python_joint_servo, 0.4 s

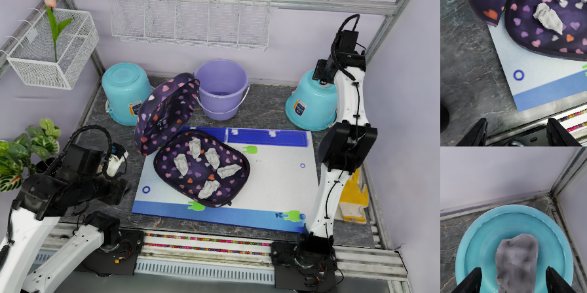R joints -6 132 139 -54 6 6, 590 -387 222, 65 -18 -74, -26 -97 1, 63. L joints -17 31 49 -78 1 2, 122 260 182, 47 -17 -86, -34 -94 0, 57. Camera -154 -32 865, 53 2 -85, 7 -100 2
right.servo_j([-0.106, 2.310, 2.423, -0.944, 0.110, 0.100])
right.gripper.move(0.063)
left.servo_j([-0.302, 0.534, 0.861, -1.363, 0.017, 0.037])
left.gripper.move(0.057)

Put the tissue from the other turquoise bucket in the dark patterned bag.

right.servo_j([-0.108, 2.326, 2.392, -0.902, 0.108, 0.099])
right.gripper.move(0.064)
left.gripper.move(0.058)
